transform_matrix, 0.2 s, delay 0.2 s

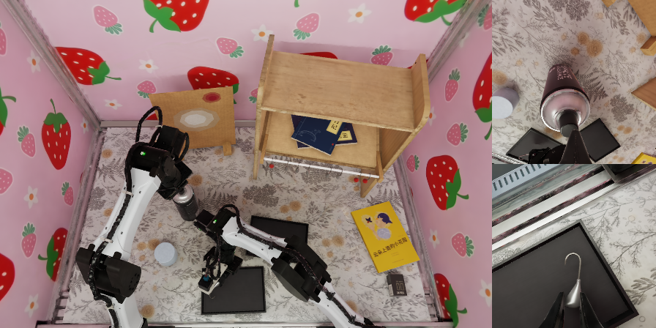R 157 81 44, -59 19 -78, 43 89 -11, 17. L 395 190 218, 19 -6 -98, 71 -68 18, 0. Camera 0 0 1085, 47 0 -88, -1 -100 0
right matrix: -0.682 0.433 -0.590 0.157 0.403 0.895 0.191 0.081 0.611 -0.107 -0.785 0.044; gripper: 0.017
left matrix: 0.682 0.706 0.193 0.395 0.726 -0.685 -0.061 0.190 0.089 0.181 -0.979 0.218; gripper: 0.000

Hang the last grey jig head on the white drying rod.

right matrix: -0.402 0.729 -0.554 0.206 0.578 0.671 0.464 0.087 0.710 -0.133 -0.691 0.099; gripper: 0.000
left matrix: 0.682 0.706 0.193 0.395 0.726 -0.685 -0.061 0.190 0.089 0.182 -0.979 0.218
